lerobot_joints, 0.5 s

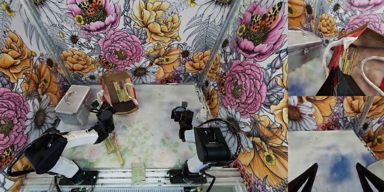R joints 1 89 21 47 7 1, 389 -324 101, 93 -12 -35, -11 -99 4, 93. L joints -38 88 34 47 -57 -28, 375 184 212, 95 32 -6, 31 -86 40, 6. Camera -134 -59 878, 65 -1 -76, -1 -100 0
{"right_j1.pos": 0.6, "right_j2.pos": 89.2, "right_j3.pos": 21.2, "right_j4.pos": 47.0, "right_j5.pos": 6.9, "right_j6.pos": 1.0, "right_grip.pos": 100, "left_j1.pos": -37.8, "left_j2.pos": 87.6, "left_j3.pos": 34.5, "left_j4.pos": 46.7, "left_j5.pos": -56.8, "left_j6.pos": -28.3, "left_grip.pos": 6}

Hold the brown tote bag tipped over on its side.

{"right_j1.pos": 0.6, "right_j2.pos": 89.2, "right_j3.pos": 21.2, "right_j4.pos": 47.0, "right_j5.pos": 6.9, "right_j6.pos": 1.0, "right_grip.pos": 100, "left_j1.pos": -40.3, "left_j2.pos": 76.9, "left_j3.pos": 34.9, "left_j4.pos": 11.8, "left_j5.pos": -43.2, "left_j6.pos": -39.7, "left_grip.pos": 2}
